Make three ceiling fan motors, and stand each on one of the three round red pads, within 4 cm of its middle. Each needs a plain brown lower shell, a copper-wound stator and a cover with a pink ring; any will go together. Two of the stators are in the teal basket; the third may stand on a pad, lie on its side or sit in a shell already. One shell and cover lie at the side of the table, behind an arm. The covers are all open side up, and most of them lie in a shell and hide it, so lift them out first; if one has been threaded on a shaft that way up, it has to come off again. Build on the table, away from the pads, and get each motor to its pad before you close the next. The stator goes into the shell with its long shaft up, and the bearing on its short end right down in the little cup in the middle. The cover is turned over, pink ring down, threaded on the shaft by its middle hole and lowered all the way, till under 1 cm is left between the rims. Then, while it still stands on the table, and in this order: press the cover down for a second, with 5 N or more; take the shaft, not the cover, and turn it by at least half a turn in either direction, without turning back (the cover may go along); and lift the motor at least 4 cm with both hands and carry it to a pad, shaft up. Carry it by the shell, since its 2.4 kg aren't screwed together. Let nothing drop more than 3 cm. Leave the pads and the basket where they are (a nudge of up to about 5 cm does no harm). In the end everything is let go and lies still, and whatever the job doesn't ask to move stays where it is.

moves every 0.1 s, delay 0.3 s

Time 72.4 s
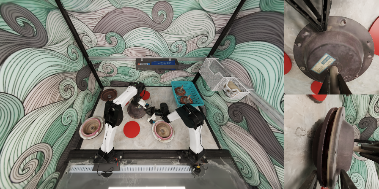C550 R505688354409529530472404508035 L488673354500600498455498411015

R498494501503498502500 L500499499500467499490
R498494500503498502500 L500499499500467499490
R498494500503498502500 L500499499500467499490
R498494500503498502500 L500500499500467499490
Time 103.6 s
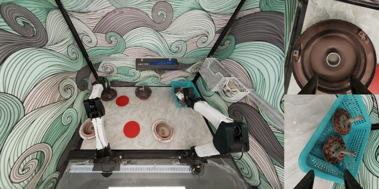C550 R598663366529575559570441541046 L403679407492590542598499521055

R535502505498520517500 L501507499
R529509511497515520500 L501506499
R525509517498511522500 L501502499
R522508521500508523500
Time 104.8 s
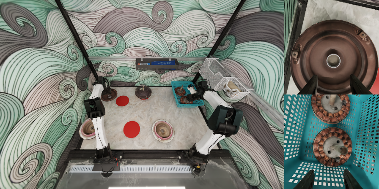C550 R615670377504589545597487518046 L403681407492591542598499521055

R513495507503502505500
R515496507503503505500
R516497506502503505500
R514495504502503503500
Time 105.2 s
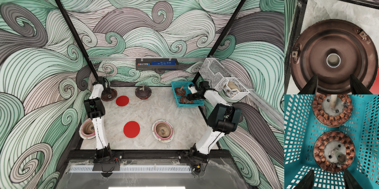C550 R616672380495589546598496519046 L403681407492591541598499521055

R513494503502503501500
R511492500502503500500
R512492500502503499500
R513492500502503499500
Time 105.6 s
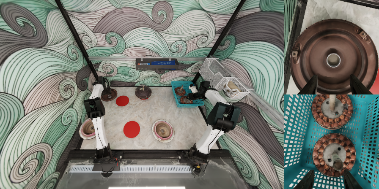C550 R617673382491588546598500518046 L403681407492591541598499521055

R513492500502503499500
R511493500502503499500
R507494500
R503496501
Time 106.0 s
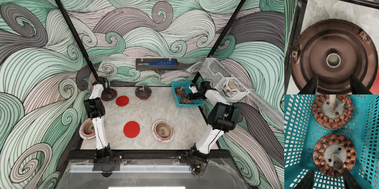C550 R618673382491588547598501518046 L403681407492591541598499521055

R501496501
R501496501
R501497500
R501497501
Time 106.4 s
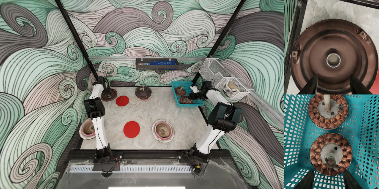C550 R620672382492587548599500516046 L403681407492591541598499521055

R501497501
R501497501
R501497501
R501497501
R501497500
R501497500
R501497500
R501497500
R500502505 L501508505
R499507510501499499500 L501517510
R499515514 L500531512
R499523516 L498546512
R498531515 L499551509
R496536513496499501500 L500548507
R495530510496499501500 L500535504
R494522507497499501500 L501524502
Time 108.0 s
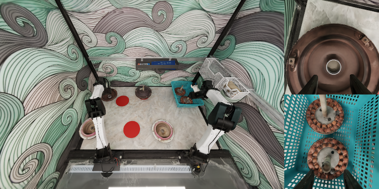C550 R622672385494586551599498515046 L403687410492590543598499521055

R495516505 L501518500
R496515504 L501518498
R495516503 L501519497
R495516502497499501500 L502517497
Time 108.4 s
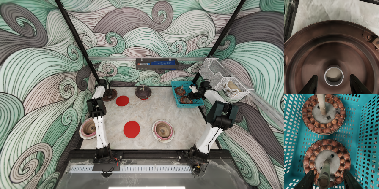C550 R621676387494586550599498515046 L402691412492590543598499521055

R495516501497499501500 L501513498
R497512500 L501507498
R499505500 L501502499
hold
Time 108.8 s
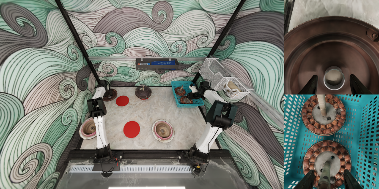C550 R620678387493587549599499516046 L402695411492591542598499521055

R500500500500500500460 L501497501501500500460
R500500499500500500460 L500497501501500500460
R500500499500500500476 L500497500501500500461
R501501499500500500486 L501497500501500500460
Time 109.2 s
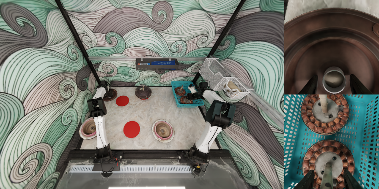C550 R620680388493587548599499516025 L402697411492591541598499521040

R502501499500500500486 L501497500501500500460
R501501499500500500486 L501497500
L501497501
L501498500
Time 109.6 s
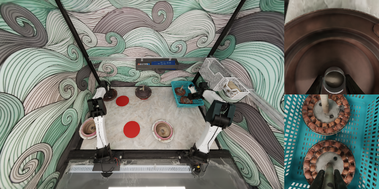C550 R620680388492587548599500516015 L402697411492591541598499521040

R502494503 L501489500
R503487507 L501482500
R504479511 L501474500
R504472514 L501466500
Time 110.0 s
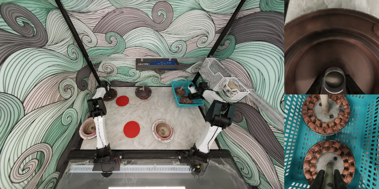C550 R620680388492587548599500516015 L402697411492591542598499521040

R504469514503500499490 L500467503
R504467514505500498490 L497469508504501501490
R504465514507500498490 L497476508505500501490
R504462514508500497490 L496479508504500501490
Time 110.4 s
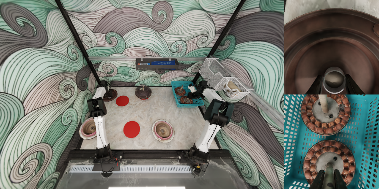C550 R620679389490590543599503516015 L403694409493592538598499522040

R505460515508500497490 L496481508505500501490
R505459515509500497490 L496481509505500501490
R504459514510500497490 L496484509505500501490
R504459514511500497490 L496486508504500501490
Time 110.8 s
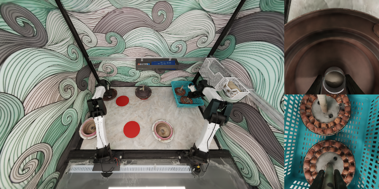C550 R620679389490591541599504516015 L404693409493592537598499522040

R504459514511500497490 L497491505503500501490
R504459514511500497490 L499498501
R504459514511500497490 L500503499
R503460514512500497490 L500503499
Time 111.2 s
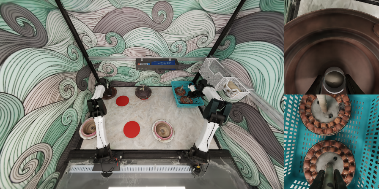C550 R620679390490591539599504516015 L403687411492591542598499522040

R502462516513499498490 L499503499
R501465516513499499490 L500502499
R500468514512499499490
R499471513511499499490
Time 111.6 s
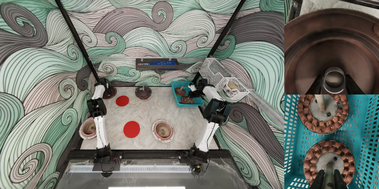C550 R621678389492592538599502515015 L403688411492591541598499522040

R498474510509499500490 L499498501
R498478507507499500490 L499497501
R498485505505499500490 L500497501
R499493503503500500490 L500497501
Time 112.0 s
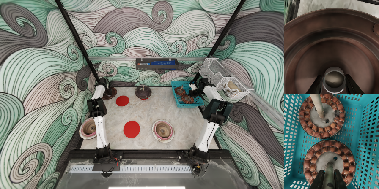C550 R622674392493590543599500515015 L403689411492591541598499522040

L500497501
R500505501 L500497500
R500506500 L500497500
R500506500 L500497500
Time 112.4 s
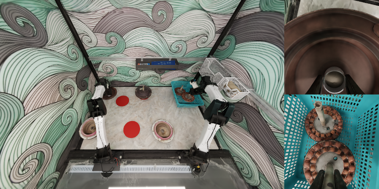C550 R621668393493587548599500516015 L403689411492591541598499522040

R500506500 L500497500
R500506500 L500497500
R500505500 L500497500
R500506500 L500497500
R500506500 L500497500
R500506499 L500497500
R500506499 L511496498500501500490
R500506499 L523495496501502500490
R500505499 L534492490501505500490
R500506499 L543487489502507500490
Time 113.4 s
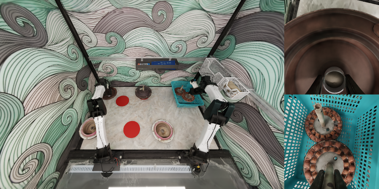C550 R622668393493587549599500516015 L403690411492591541598499521040

R500506499 L542482492505507501490
R500505499 L539481492506508501490
R500505499 L536484489505508501490
R500505499 L536488486504508501490
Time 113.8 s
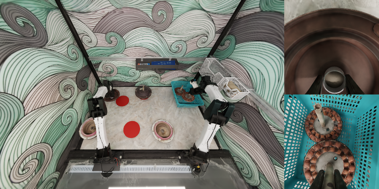C550 R622668393493587549599499516015 L416691404496593537599499514040

R500505499 L525491491504506500490
R500505499 L527492490503507500490
R500505499 L529493488503508500490
R500504499 L535493483503510500490
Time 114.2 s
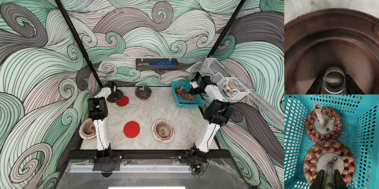C550 R622668393493587549599500516015 L428688398499592539600499506040

R500504499 L528493488502508500490
R500503500 L531492489503509500490
R500503500 L531493488503509500490
R500503500 L535495479502510500490
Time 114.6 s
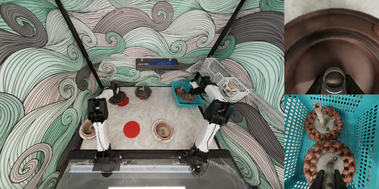C550 R622669393493587548599500516015 L435688393501592539600499500040

R500503500 L528496485501508500490
L530495487502509500490
L531496486502509500490
L535498479501510500490
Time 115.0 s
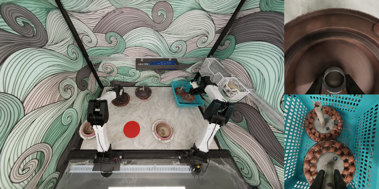C550 R622669393493587548599500516015 L445687387504592540600499491040

L528497484501508500490
L530497485501509500490
L530498485502509499490
L535499479501510499490
